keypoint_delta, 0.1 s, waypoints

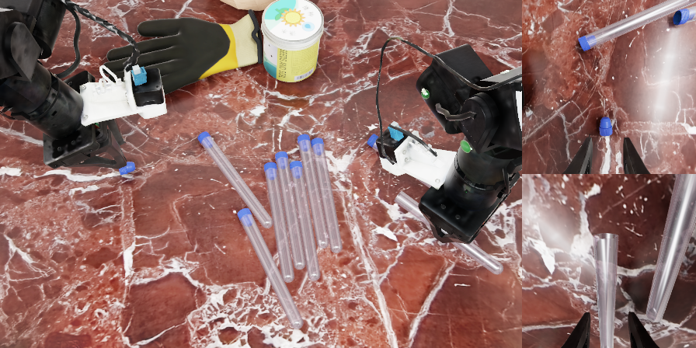R 229 682 334, 1 100 0, 67 -1 74, 34. L -176 651 418, 42 91 8, 19 0 -98, 29. Camera 708, 0 86 51, 100 0 0

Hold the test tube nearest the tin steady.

R497510499495500499501500505 L499502498501500492499502501
